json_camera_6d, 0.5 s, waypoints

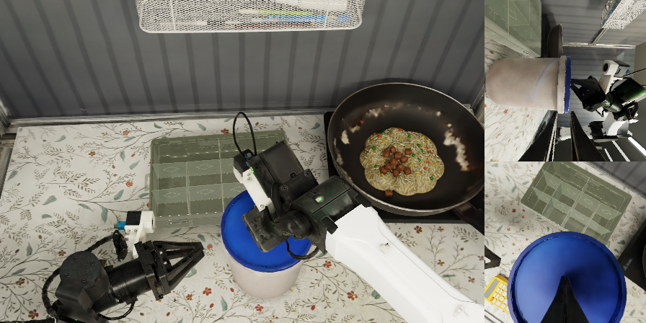R 36 100 823, -26 17 95, 82 -48 31, 0. L -79 151 812, 90 -35 25, -1 -59 -81, 19. Camera 921, -1 -56 -83
{"right": {"position": [0.036, 0.100, 0.823], "rotation": [-0.509, -0.861, 0.016, 0.820, -0.479, 0.313], "gripper": 0.000}, "left": {"position": [-0.079, 0.151, 0.812], "rotation": [-0.432, -0.729, 0.531, -0.006, -0.586, -0.810], "gripper": 0.019}}

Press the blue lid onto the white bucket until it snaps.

{"right": {"position": [0.039, 0.117, 0.829], "rotation": [-0.517, -0.855, 0.050, 0.820, -0.478, 0.315], "gripper": 0.000}, "left": {"position": [-0.078, 0.145, 0.819], "rotation": [-0.240, -0.778, 0.580, -0.006, -0.597, -0.803], "gripper": 0.020}}
